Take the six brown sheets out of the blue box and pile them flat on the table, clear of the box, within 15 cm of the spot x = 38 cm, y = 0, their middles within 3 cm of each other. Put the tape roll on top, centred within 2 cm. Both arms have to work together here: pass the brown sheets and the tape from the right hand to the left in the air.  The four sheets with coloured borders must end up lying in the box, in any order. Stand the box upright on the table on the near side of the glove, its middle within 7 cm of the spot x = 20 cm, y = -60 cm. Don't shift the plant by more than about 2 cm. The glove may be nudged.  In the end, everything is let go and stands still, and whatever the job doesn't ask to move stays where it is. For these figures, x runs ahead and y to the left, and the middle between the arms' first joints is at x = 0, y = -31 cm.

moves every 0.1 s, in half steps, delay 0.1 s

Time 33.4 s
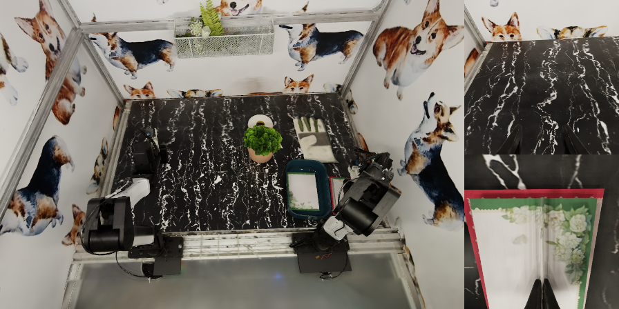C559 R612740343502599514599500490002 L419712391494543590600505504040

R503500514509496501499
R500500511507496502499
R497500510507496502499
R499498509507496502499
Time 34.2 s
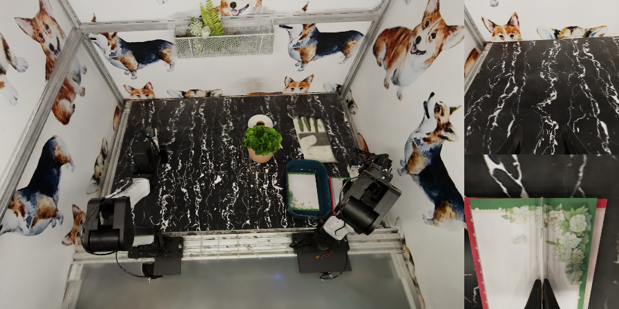C559 R612741345501598518600500492002 L419712391494543590600505504040

hold
hold
R502500499500500500540
R502500499500500500540
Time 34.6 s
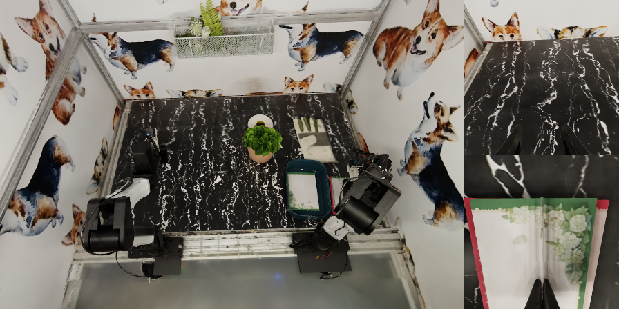C559 R612741345501598518600501492009 L419712391494543590600505504040

R502500499500500500540
R500500500500500500518
R489486487493500505511
R475472473489500511500
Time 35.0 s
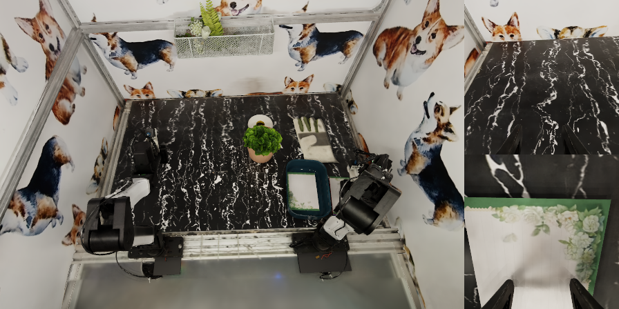C559 R612741345501598518600501492057 L419712391494543590600505504040

R471430474489502511500
R477390483492504507500
R461382504499512498500
R435400509500518494500
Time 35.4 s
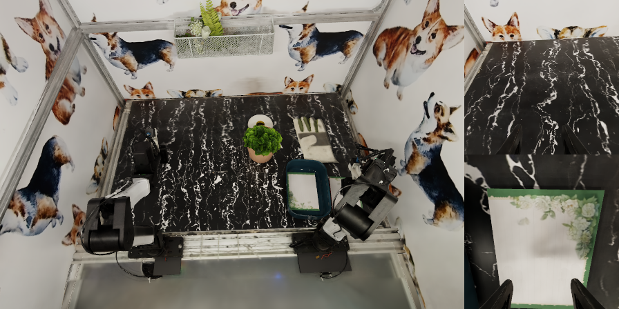C559 R611731343499599516600502491058 L419712391494543590600505504040

R383444512499518496500
R359470517499520496500
R349486518499518496500
R352498510499518496500
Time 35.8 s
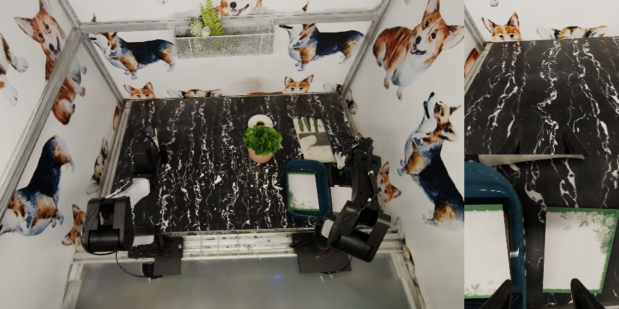C559 R591721349501598520600500495058 L419712391494543590600505504040

R388500503497516499500
R420500502499510498500
R467498502499514498500
R493498503500512496500
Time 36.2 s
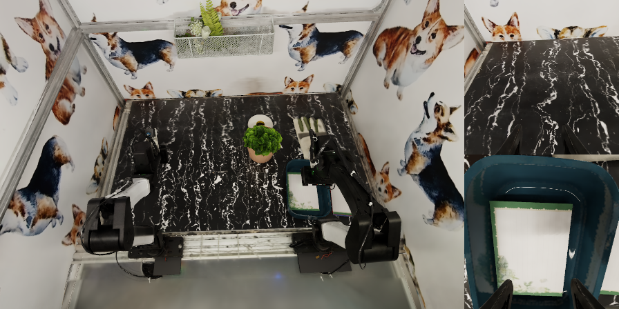C559 R570721349498598518600502499058 L419712391494543590600505504040

R504494505502512495500
R507494506502508495500
R507494506502506495500
R507494506502504495500
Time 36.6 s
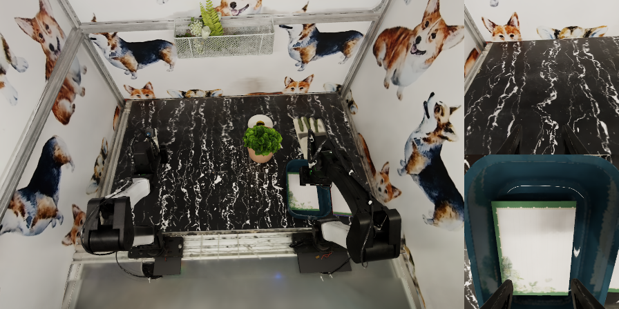C559 R569722349499598517600502495058 L419712391494543590600505504040

R504494505502504495500
R502494506
R501494504
R501494504
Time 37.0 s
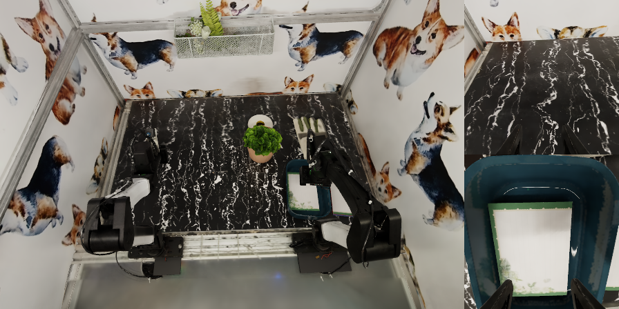C559 R570721350501598518600500493058 L419712391494543590600505504040

hold
hold
hold
hold
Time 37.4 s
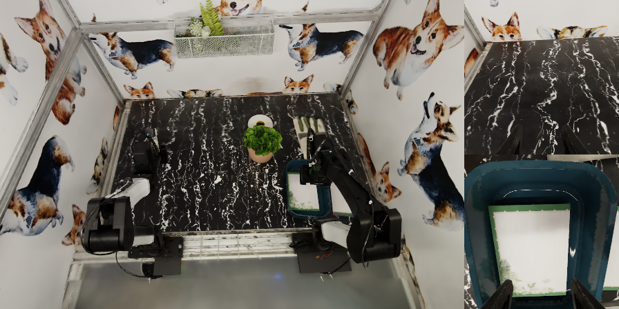C559 R570721350502598519600500493058 L419712391494543590600505504040

R494512513507500502500
R490522525513502501500
R481556524513500501500
R477588513511498502500
R482598498503496501500
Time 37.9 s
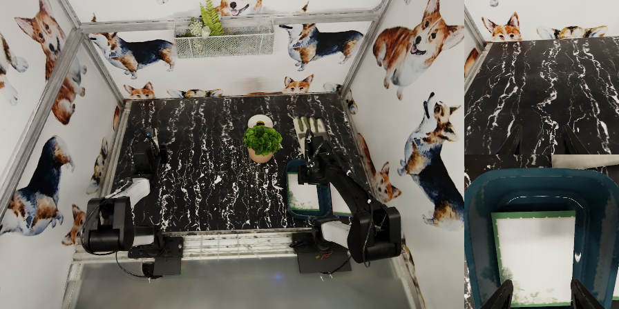C559 R568725352501598522600500493058 L419712391494543590600505504040

R492588495501498502500
R497556499500498500500
R500536494500500500500
R502528482494500500500
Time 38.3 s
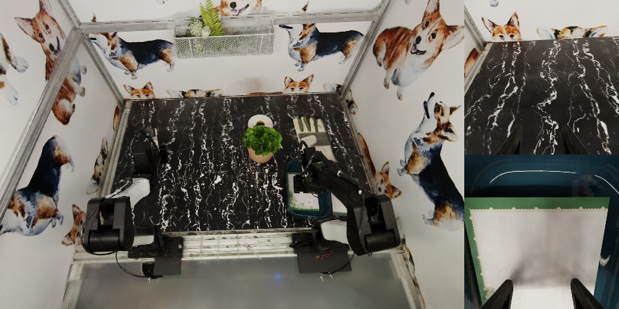C559 R567738349502598518600499495058 L419712391494543590600505504040

R504534466487500499500
R505530468487500499500
R505528468489500498500
R505528468489500498495
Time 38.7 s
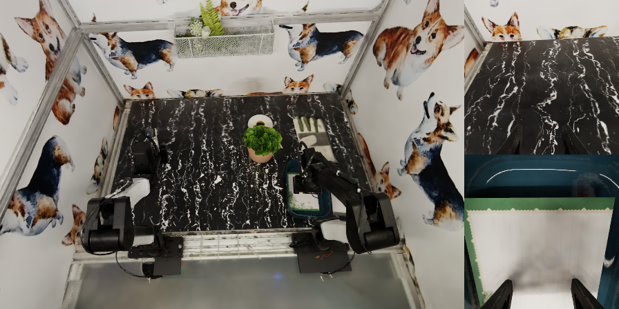C559 R567739349502598518600499495058 L419712391494543590600505504040

R505528468489500498495
R505526468489500498489
R507526467489500498492
R507526467489500498480
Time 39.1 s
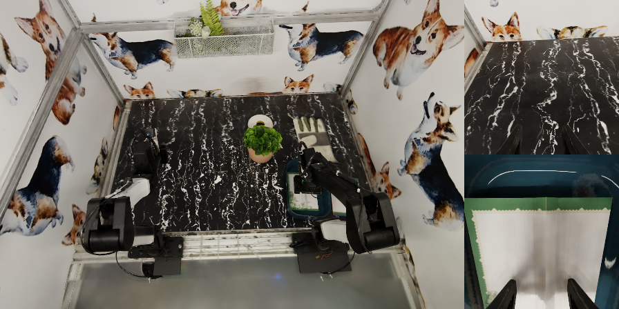C559 R567739349501598519600500495049 L419712391494543590600505504040

R507526467489500498484
R507526467487500499461
R506526466486500497469
R507512472489500498488
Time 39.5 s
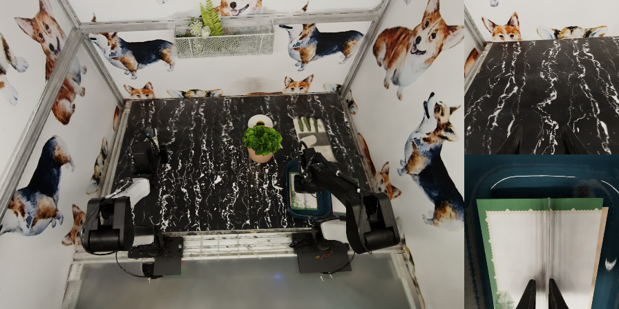C559 R567739350501598520600500495008 L419712391494543590600505504040

R504498482493500498500
R507484467487498499500
R511470455482496496500
R512428457483494500499
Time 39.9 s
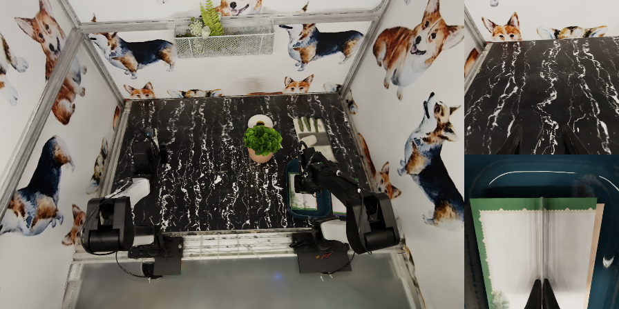C559 R567738348502599517600499495002 L419712391494543590600505504040

R511392468488494502499
R524386491500488504499
R537400503507484506499
R586448491501482504499
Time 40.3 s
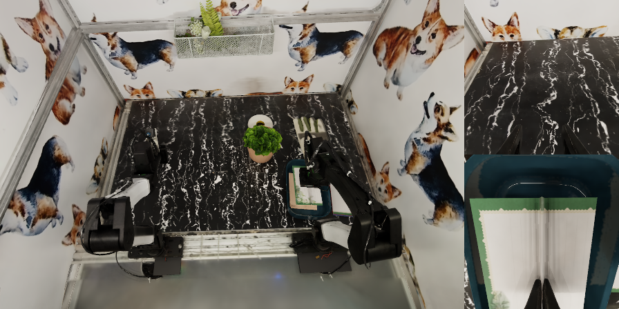C559 R570721349501598519600499496002 L419712391494543590600505504040

R622478484499480503499
R664500488504484499499
R680504501511482494499
R662534512514484491499
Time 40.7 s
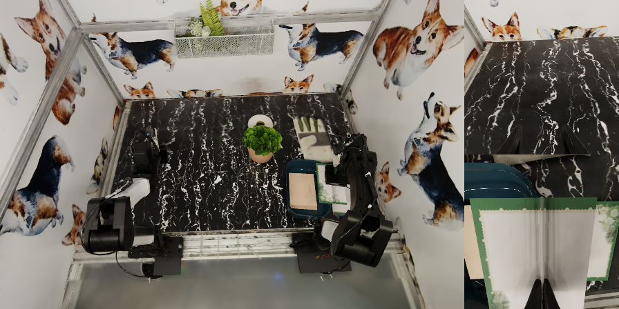C559 R593717347503598518599499489002 L419712391494543590600505504040

R644560521515488488499
R585592522514486491499
R542618516509488496499
R499606503503488503499
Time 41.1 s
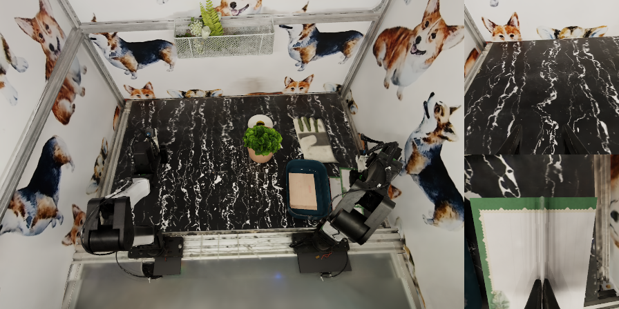C559 R614727346506598519599497487002 L419712391494543590600505504040

R485582493501492508499
R489542498504494505499
R493520503506494504499
R493510505506494504499
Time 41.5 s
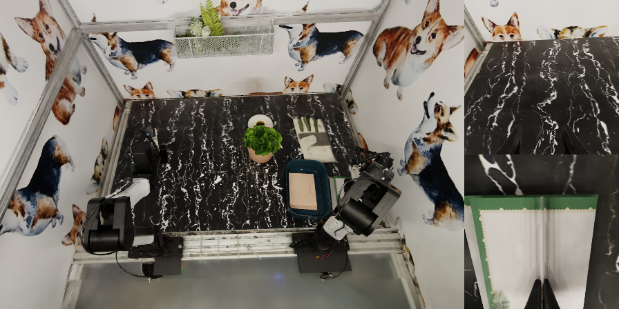C559 R613739344503599516599499489002 L419712391494543590600505504040

R491510504504496505499
R489510500504496505499
R489510500504496505499
R489508498502496506499
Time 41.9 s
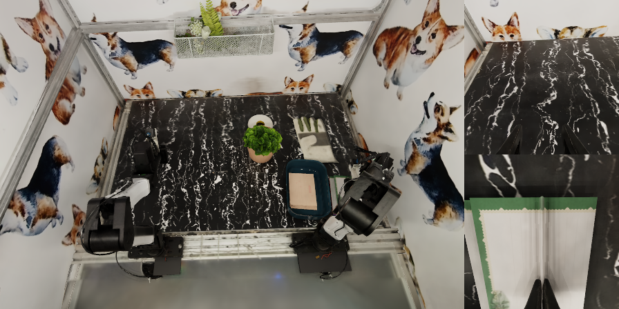C559 R613740345503598518600499491002 L419712391494543590600505504040

R493504498
hold
hold
hold
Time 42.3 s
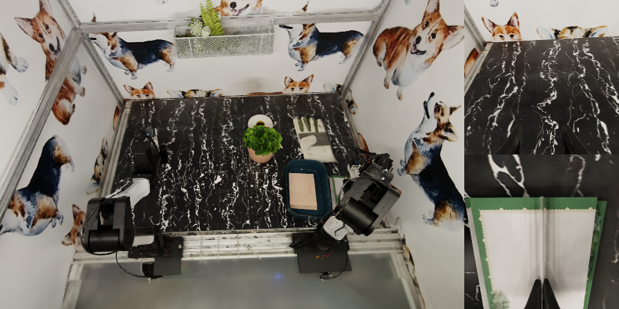C559 R612740345501598519600500492002 L419712391494543590600505504040

R499502498500502500540
R499502498500502500540
R499502498500502500540
R503498501499502498518
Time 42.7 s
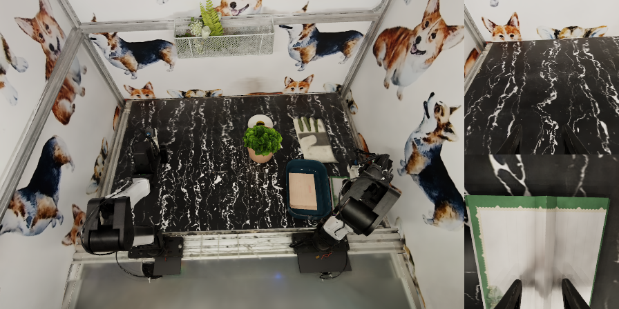C559 R612740344500598519600501492044 L419712391494543590600505504040

R489484489493502505511
R478470476489502511500
R475430479488504509500
R478392487491506505500
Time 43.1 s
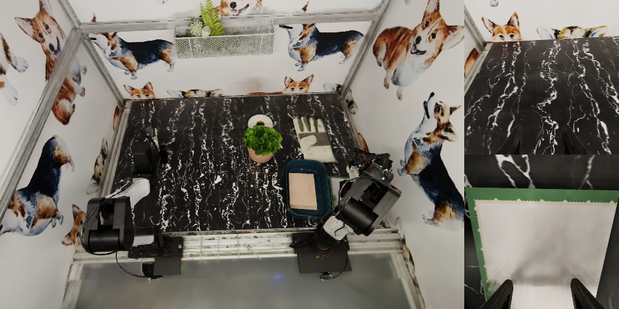C559 R611739343498599516600504492058 L419712391494543590600505504040

R463384516500512494500
R442400533505516490500
R385444535502516493500
R358472532499518496500
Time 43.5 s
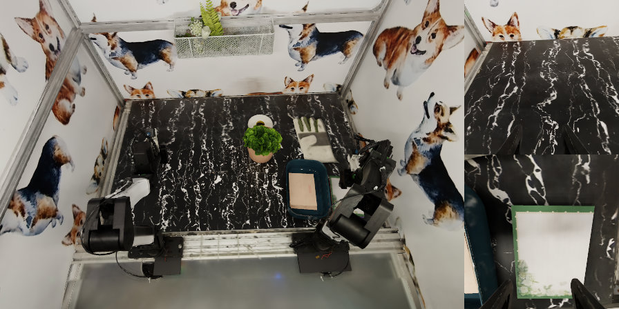C559 R604724348501598519600500491058 L419712391494543590600505504040

R348484538501516497500
R354494538501516497500
R390498524499514498500
R421496517499510498500
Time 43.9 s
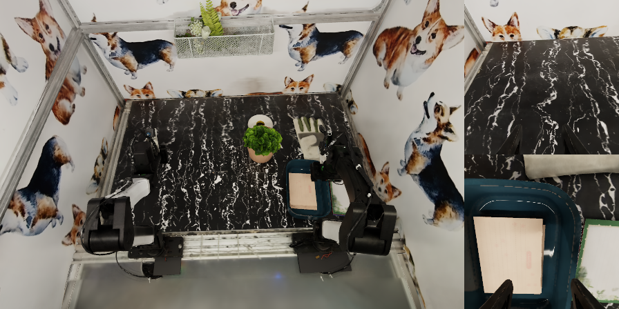C559 R577722354499598518600501498058 L419712391494543590600505504040

R466490517503510497500
R492484518507510495500
R501484515507508495500
R503486514506506493500
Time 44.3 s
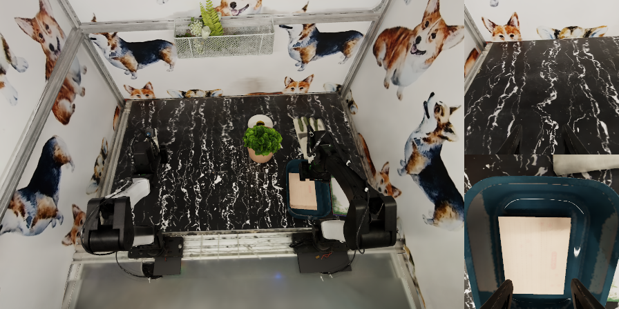C559 R570723354499599516600502495058 L419712391494543590600505504040

R503486514506504493500
R503486514506502493500
R504488511505502496500
R502492506
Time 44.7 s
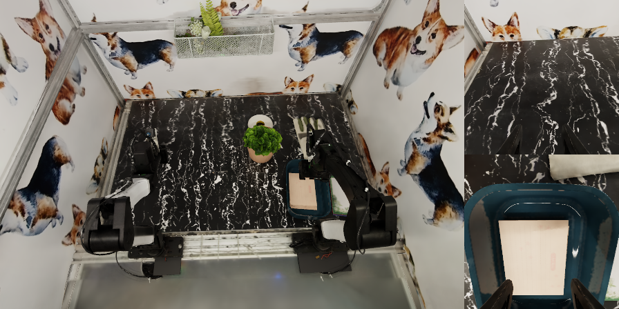C559 R570721355501598517600501493058 L419712391494543590600505504040

hold
hold
hold
hold
